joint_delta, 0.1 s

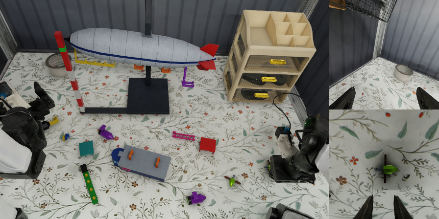R joints -26 58 30 -50 -5 -23, 166 -366 45, 23 -1 -97, -3 -100 0, 27. L joints -3 97 16 84 -29 -10, 376 368 152, 90 44 3, 42 -89 19, 88. Camera -122 2 696, 63 -6 -78, -4 -100 5

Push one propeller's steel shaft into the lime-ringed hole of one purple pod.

R506516481556500511501
